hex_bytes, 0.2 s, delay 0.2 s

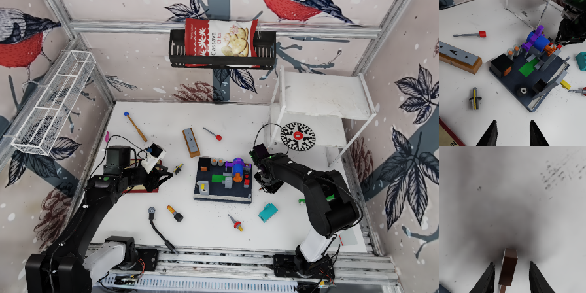R 203 915 400, 19 97 16, 69 -1 -73, 35. L -186 761 379, 70 58 42, 62 -20 -76, 31. Camera 932, 0 84 54, 100 0 0

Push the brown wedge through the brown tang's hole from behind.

800800800800800800B33800800800800800800AAC
